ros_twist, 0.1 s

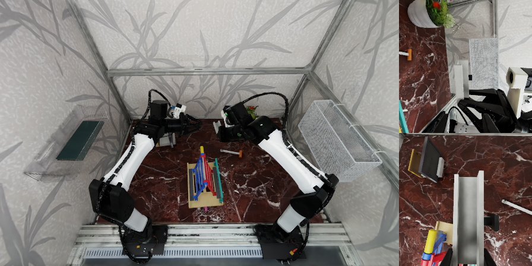R 338 -45 317, 52 35 -78, 26 -93 -25, 25. L 366 58 355, 28 -91 -30, -6 -32 94, 32. Camera -119 46 888, 64 1 -77, 0 -100 -1

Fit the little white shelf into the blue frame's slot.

right_twist: {linear: {x: 0.000, y: -0.006, z: 0.003}, angular: {x: 0.01, y: 0.00, z: -0.02}}
right_gripper: {position: 0.014}
left_twist: {linear: {x: 0.016, y: -0.039, z: -0.026}, angular: {x: 0.01, y: 0.03, z: 0.01}}
left_gripper: {position: 0.033}
